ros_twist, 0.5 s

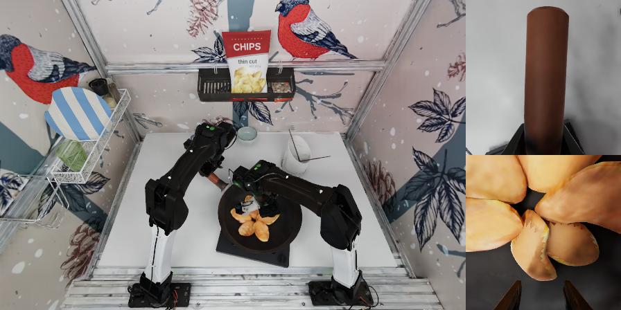R 258 -87 111, 6 -32 -95, 99 13 1, 41. L 390 162 182, 19 29 -94, 80 -60 -2, 31. Camera -119 51 884, 64 0 -77, -1 -100 -1

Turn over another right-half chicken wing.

right_twist: {linear: {x: 0.000, y: -0.006, z: -0.005}, angular: {x: -0.05, y: 0.22, z: 0.47}}
right_gripper: {position: 0.035}
left_twist: {linear: {x: 0.000, y: 0.000, z: 0.000}, angular: {x: 0.00, y: 0.00, z: 0.00}}
left_gripper: {position: 0.025}
